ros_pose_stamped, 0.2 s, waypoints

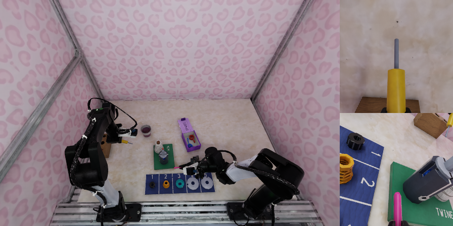R 190 3 77, 12 92 -38, 86 9 50, 6. L 324 338 130, 7 -6 -100, -100 -5 -7, 16. Camera -115 61 884, 64 0 -77, -1 -100 -1
right_pose: {position: {x: 0.1903, y: 0.0029, z: 0.0769}, orientation: {x: -0.446, y: -0.700, z: -0.507, w: 0.234}}
right_gripper: {position: 0.0064}
left_pose: {position: {x: 0.3238, y: 0.3377, z: 0.1305}, orientation: {x: -0.722, y: 0.691, z: -0.045, w: 0.003}}
left_gripper: {position: 0.0156}

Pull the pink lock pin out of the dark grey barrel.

right_pose: {position: {x: 0.1901, y: 0.0019, z: 0.0819}, orientation: {x: -0.451, y: -0.691, z: -0.515, w: 0.231}}
right_gripper: {position: 0.0002}
left_pose: {position: {x: 0.3317, y: 0.3741, z: 0.1455}, orientation: {x: -0.726, y: 0.681, z: 0.064, w: 0.075}}
left_gripper: {position: 0.0000}
